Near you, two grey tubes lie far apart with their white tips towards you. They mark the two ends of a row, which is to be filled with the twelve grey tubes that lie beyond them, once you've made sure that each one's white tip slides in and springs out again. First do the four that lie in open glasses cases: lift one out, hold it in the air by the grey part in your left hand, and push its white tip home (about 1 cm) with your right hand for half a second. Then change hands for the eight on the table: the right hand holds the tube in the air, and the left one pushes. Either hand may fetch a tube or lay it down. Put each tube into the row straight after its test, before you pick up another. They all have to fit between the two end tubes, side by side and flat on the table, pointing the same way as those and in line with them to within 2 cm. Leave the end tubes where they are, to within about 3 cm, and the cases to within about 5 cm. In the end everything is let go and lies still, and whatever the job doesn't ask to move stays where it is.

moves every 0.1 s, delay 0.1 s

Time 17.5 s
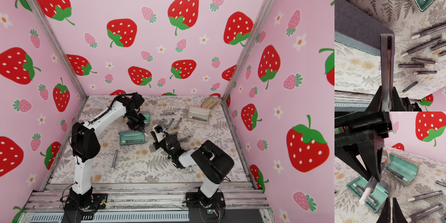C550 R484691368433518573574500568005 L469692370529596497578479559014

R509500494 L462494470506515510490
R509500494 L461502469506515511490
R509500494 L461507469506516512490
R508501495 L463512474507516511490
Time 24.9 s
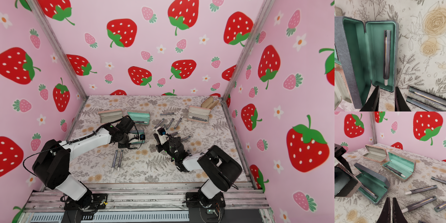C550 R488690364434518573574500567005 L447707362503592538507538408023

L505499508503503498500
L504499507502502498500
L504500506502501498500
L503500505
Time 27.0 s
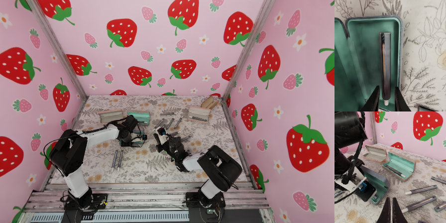C550 R488690364434518573574500567005 L447718368498596529505529404023

L501515508499499501500
L501515508
L501515508
L501515508
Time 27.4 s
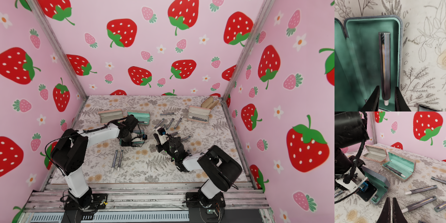C550 R488690364434518573574500567005 L447718368497596528505528404023

L501515508
L501515508
L501515508
L501515508
L501515508
L501515508
L501515508
L501515508
L501515508
L501515508
L501515508
L501515508
L501515508
L501515508
L501515508
L501504508503499499500
L501493507506499497500
L502483506509499496500
L502472505511499494500
L502462505513500493500
L502454504514500493500
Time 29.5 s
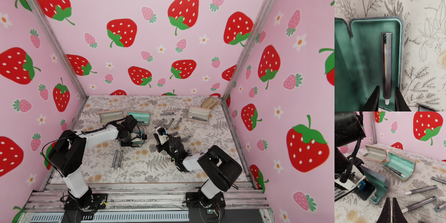C550 R488690364434518573574500567005 L447716368500595532506532405023

L502464503510500495500
L501479501506500497500
L500491500
L499494499
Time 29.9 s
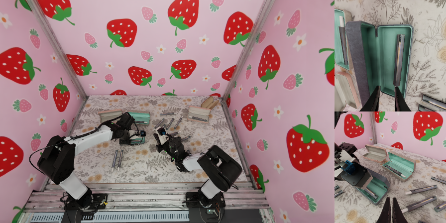C550 R488690364434518573574500567005 L448708369505591540508540409023

L500493500
L500493500
L500493500
L500493500
L500495500
L500498500
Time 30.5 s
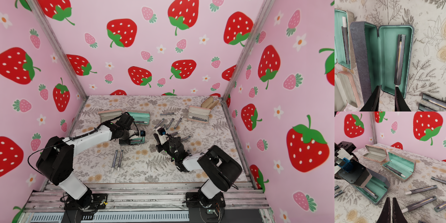C550 R488690364434518573574500567005 L448706369506591541508541409023

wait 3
L499509496497499502500
L499516493495499503500
L499521492494499504500
L498521492494499504500
L498523494493499505500
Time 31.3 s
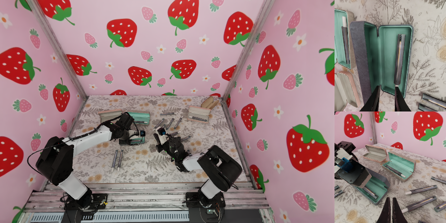C550 R488690364434518573574500567005 L448707368505591541508540409023

L498522497494499504500
L498521499494499504500
L499518500494499504500
L499516501495499503500
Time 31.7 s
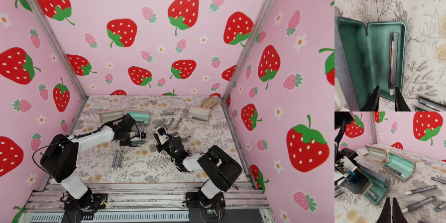C550 R488690364434518573574500567005 L448712367503593536506536407023

L499514503496499503500
L500512503496499503500
L501509503497499502500
L500507503498499502500
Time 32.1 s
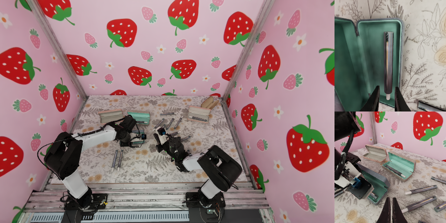C550 R488690364434518573574500567005 L448715367501594533506533406023

L500505502
L500505502
L500505502
L499505502
L499505501
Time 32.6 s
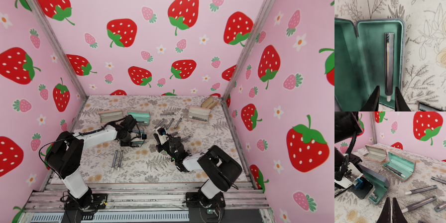C550 R488690364434518573574500567005 L448716368500594533506533406023

L499503500
hold
hold
hold
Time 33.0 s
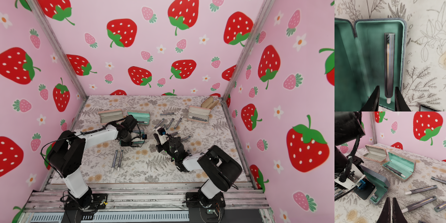C550 R488690364434518573574500567005 L448717368499594533506533406023

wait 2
L500505501498500500500
L500508502498499501500
L500510503497500501500
L500507501
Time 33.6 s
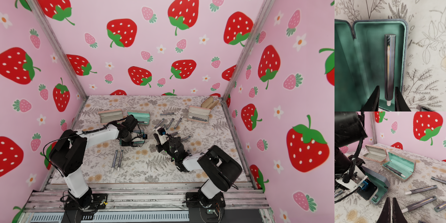C550 R488690364434518573574500567005 L448718369499595531506531405023

L500506501498500500500
L500505502
L500508502498500501500
L499509503
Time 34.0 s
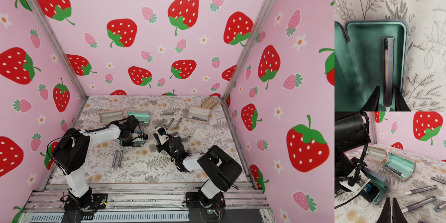C550 R488690364434518573574500567005 L448721369497596529506530405023

L499506502
L498504500
L499502499
L499502499
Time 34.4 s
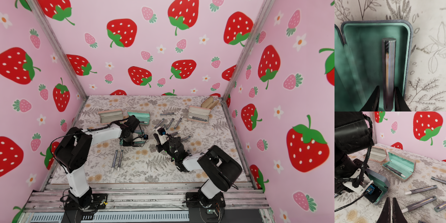C550 R488690364434518573574500567005 L448722370496596529506529405023

L499502499
L499502499
L499502499
L499502499
L499502499
L499502499
L499502499
L499502498
L500502498
L500502498499500500477
L499501498499500500477
L500501498499500500486
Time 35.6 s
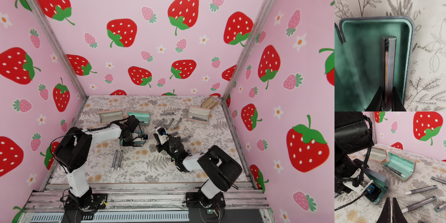C550 R488690364434518573574500567005 L448722370496596529506529404014

L500501499499500500486
L500501499499500500486
hold
R500501500 L501485500503500498490
R501501499 L501470500507500495490
L501456501511500493490
L502456502511500494490
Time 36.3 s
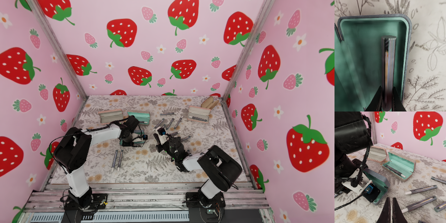C550 R488690364434518573574500567005 L447721369497596529506529405014

R502501499 L504456505509494491490
R502501498 L503463503504487490490
R502501498 L503465501501481488490
R501500498 L503461501500477486490
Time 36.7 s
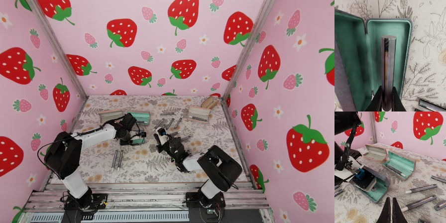C550 R489691363434519573574500567005 L447713368501594533513532406014

R500499500 L504458500501476484490
L503458497500475484490
R499499502 L503460493499474485490
R499500502 L504462492498474485490
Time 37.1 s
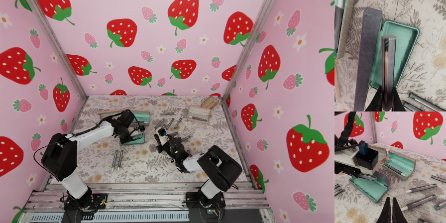C550 R489691363434519573574500567005 L447706367504595530536527411014

R498501502 L503464489498473485490
R497502503 L503464488497473485490
R497503503 L503465486497473486490
R497503504 L503465487498473486490
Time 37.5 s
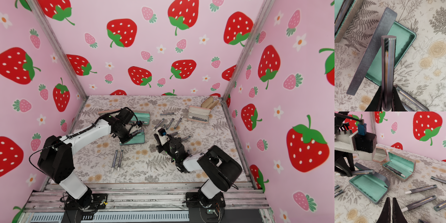C550 R489690363434518573574500567005 L448700363507597524562515423014

R496504504 L505466486498473487490
R495503505 L508466487497473487490
R495502505499500499500 L513468494497473487490
R495500506 L518472499497473487490
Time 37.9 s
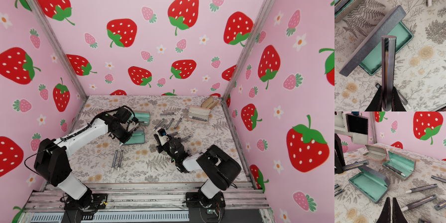C550 R489691363434518573574500567005 L448696359510597521579505438014

R495499507 L521478505496473488490
R495501506 L521486509495473489490
R495504506 L520493512493473490490
R494505506 L518496512493473490490
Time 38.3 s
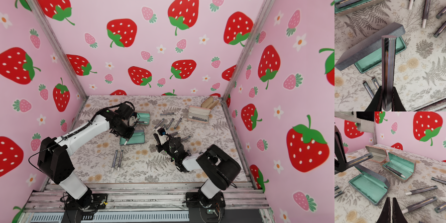C550 R488690364434517573574500567005 L453692361515597520592494460014

R494505506 L519494513493473490490
R495503506 L519492514493473490490
R495503506 L518492516493473490490
R495503506 L517493515493473491490
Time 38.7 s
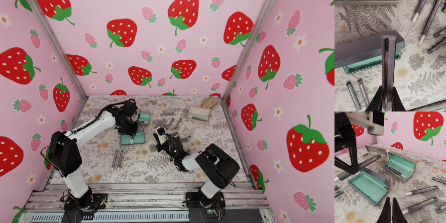C550 R487691364434518573574500567005 L459694366518597515598484485014

R494503506 L517494514492474492490
R494503506 L517494514492474492490
R494503506 L516495514492473492490
R495504506 L515495514491473493490
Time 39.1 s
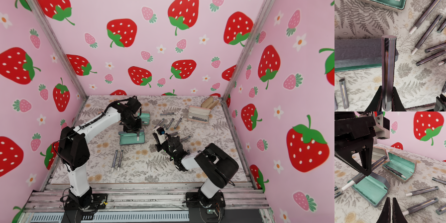C550 R487691365434518573574500567005 L465695371522597511596476513014

R495503506 L515495514491473493490
R495502507 L515495515490473493490
R495501506 L509495509493479495490
R495502506 L507494508493481496490
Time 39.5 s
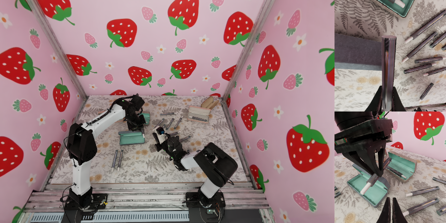C550 R486691366434518573574500567005 L470696376526596507589473538014

R495503505 L507494507493482497490
R495503505 L508493510494483497490
R495503505 L505494506495487498490
R495502505 L503495503495488498490
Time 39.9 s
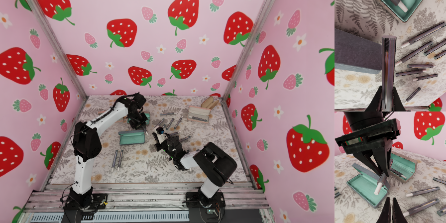C550 R486691366434519573574500567005 L472696378527596506582474550014

R495501505 L503494503495488498490
R496501504 L505494506496488498490
R498502503 L506495507496487498490
R499504501 L505495505496489499490
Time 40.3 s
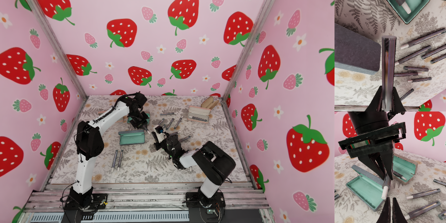C550 R485691367434518573574500567005 L474697380529596504575475561014

R500504501 L502495503497492499490
R500502500 L501494501498495500490
L499493499499497500490
L499493500
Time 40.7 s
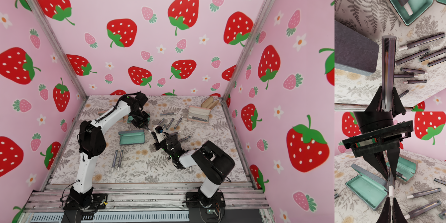C550 R485692367435519573574500567005 L475697381529596503572476565014

L499493500
L499493500
L500494501
L499496501
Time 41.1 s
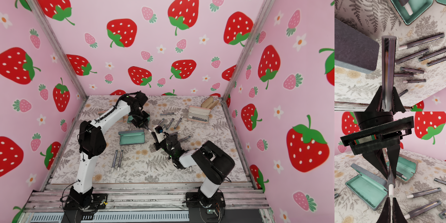C550 R485692367435519573574500567005 L475696381529596503571476566014

L499498500
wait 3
R499499502
R498498503
R497499504
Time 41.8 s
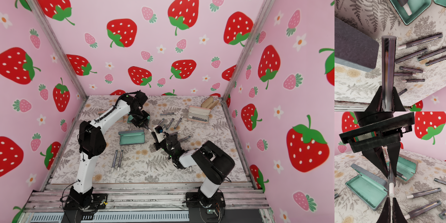C550 R485691368434519573574500567005 L475695381529596503571476567014

R497501504
R496504504
R496505505
R493506509
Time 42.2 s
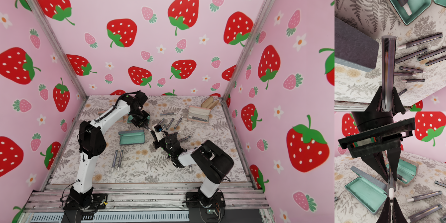C550 R483691369434518573574500567005 L475695381529596503571476567014

R491506511
R491506512 L502500499
R493505510 L504499497
R494505508 L507498495
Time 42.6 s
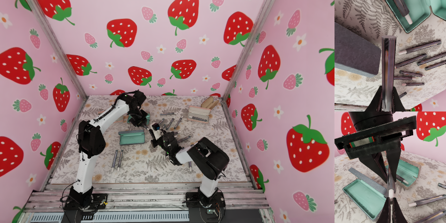C550 R480692372434519573574500567005 L472696383527596505569477568014

R495505508 L508498494
R494505508 L508498494499502498490
R494505508 L508498494498502497490
R495505508 L508498494498502497490
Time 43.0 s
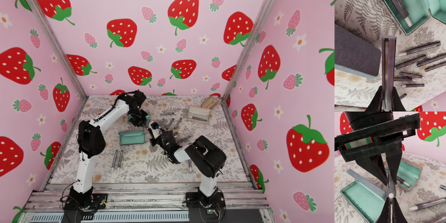C550 R478692374434519573574500567005 L471696383526596506570477568014

R496504506 L509498492497502496490
R498504505 L510498491497502496490
R499503504 L511498490497502496490
R499504503 L511498490497502496490
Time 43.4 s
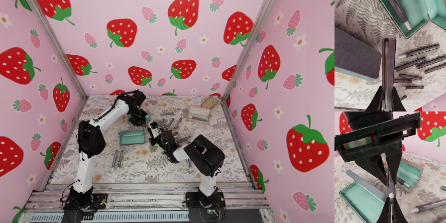C550 R478693375434519573574500567005 L470696384525596507569477568014

R499503504 L511497490497502496490
R499503504 L511497490497502496490
R499503504 L511497490497502496490
R499502504 L511497490497502496490
R499502504 L511497490497502496490
R499503504 L511497490497502496490
R499502504 L511497490497502496490
R499502504 L511497490497502496490
R499502504 L511497490497502496490
R509500493 L511497490497502496490
R519497481 L511497490497502496490
R528495471 L511497490497502496490
R523495476 L507496494498501497490
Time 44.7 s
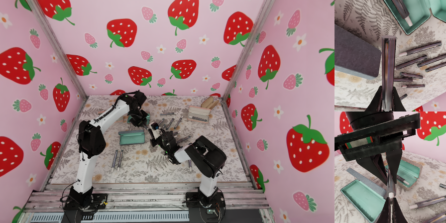C550 R481693372434519573574500567005 L473697382527596505570477567014

R514497486 L498497502
R507499493 L491498509502498501490
R506499494 L489498511503497502490
R507499493 L490498510503498502490
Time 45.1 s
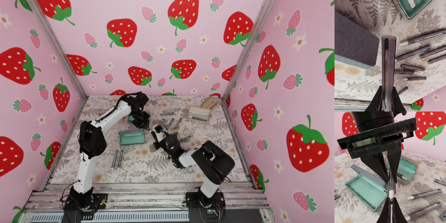C550 R484691368434519573574500567005 L476696379531595500571477567014

R507500492 L491498509504498503490
R508500492500501500500 L484493497504503505490
R507501493 L478489484505508507490
R507501493 L473484471505512509490
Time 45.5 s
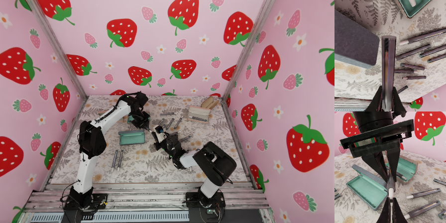C550 R485691367434519573574500567005 L476696378532595499571477566014

R507500494 L475484475505511508490
R507499494 L475487476506513509490
R507498495 L474494472505515510490
R507499494 L470499465504517511490
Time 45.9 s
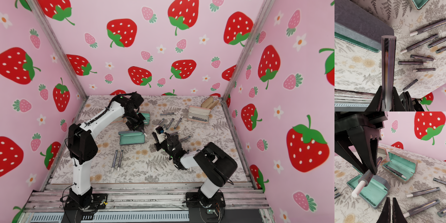C550 R486691366434519573574500567005 L469690369528596499578478558014

R507500495 L475498473504514510490
R507501495 L476503475505514509490
R507502494 L475511475506515510490
R508502494 L472520469505517511490
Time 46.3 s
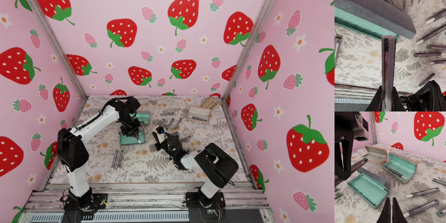C550 R486690366434518573574500567005 L463689358522597496586482547014

R508502494 L479514481506514509490
R507501494 L482517487508514508490
R507501494 L482524488508515508490
R508501494 L479532481507517509490
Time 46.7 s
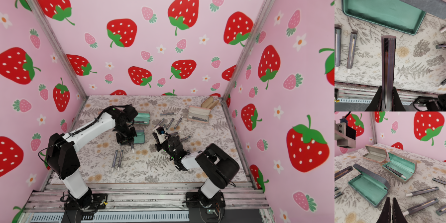C550 R487690365434518573574500567005 L457694347516599493593488535014

R507501494 L483525489507514508490
R507502494500501500500 L485525492508514507490
R507502494 L485528493509515507490
R507502494 L482533488508516508490
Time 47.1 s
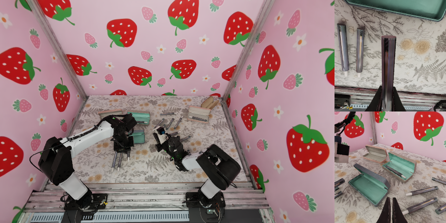C550 R487690364434519573574500567005 L452703339509599492597493522014

R507499495 L485527493508514507490
R506498495 L489525501509511506490
R506498495 L493523507509509504490
R506500495 L493523508508507504490
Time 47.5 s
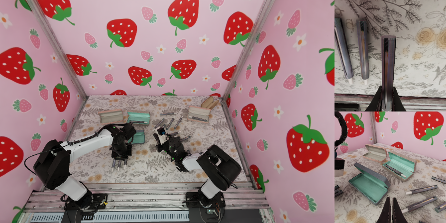C550 R488690364434519573574500567005 L448711333504600493599497510014

R506500495 L494521508507506504490
R506500495 L494519508506505504490
R506499495 L494517507505504505490
R505500496 L494517506505504505490
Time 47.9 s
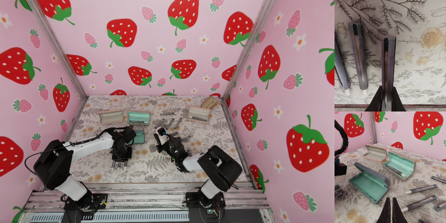C550 R489690363434519573574500567005 L448716333504600496600496506014

R503500498 L493517505504504505490
R502501499 L492519504503504506490
L492519504503504506490
L492517504503503506490
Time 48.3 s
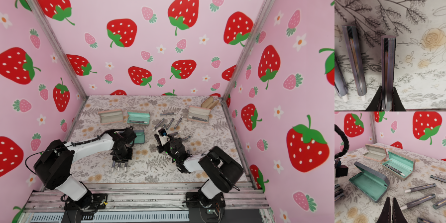C550 R489690363435519573575500566005 L448718333504600497600496504014

L492513503503503506490
R500497500 L492510504503502506490
R500497500 L492510504502502506490
R500498500 L492510504502502506490
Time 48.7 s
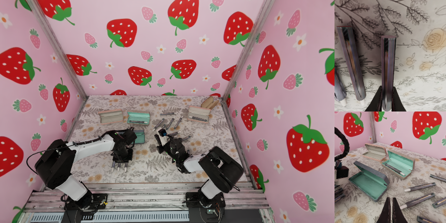C550 R490690362435519574575500566005 L448720333504600498600496503014

L492510504502502506490
L493508503502501505490
L495504502501501503490
L497502501
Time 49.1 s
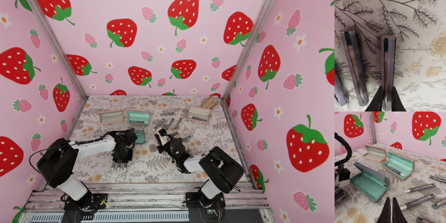C550 R490690362435518574575500566005 L446722334500600499600500502014

hold
hold
hold
hold
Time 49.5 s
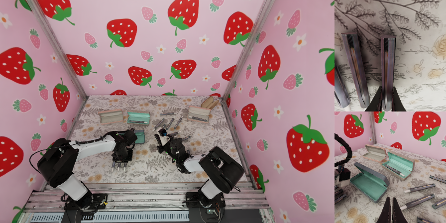C550 R490690362435518574575500566005 L446722334499600500600501501014

hold
L500500499500500500514
L500500499500500500509
L500499500500500500507
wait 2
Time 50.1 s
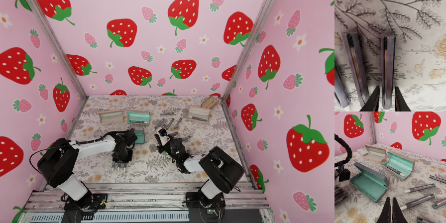C550 R490690362435518574575500566005 L446722334499600499600501501023

hold
L501481501506500495500
L501464501512500490500
L502451506513492490500
L504446512510484491500
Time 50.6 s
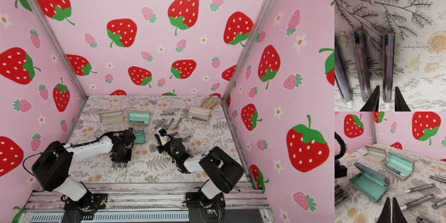C550 R490690362435518574575500566005 L446717334504600505600496501023

L504455521504478494500
L504461527501475495500
L502467533500472496500
L502473535499472496500
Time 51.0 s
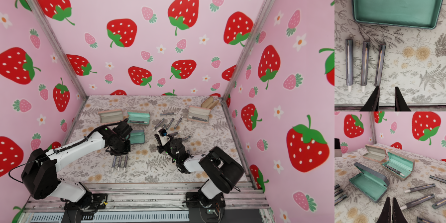C550 R490690362435518574575500566005 L449702342511598515597487518023

L502476536499472496500
L502477537499473496500
L501483525499479497500
L501484527500479496500
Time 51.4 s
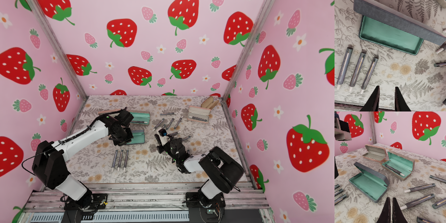C550 R490690362435518574575500566005 L451695355511598518589482542023

L501485529500478496500
L501487526500482497500
L502490531501480497500
L502493533500478497500
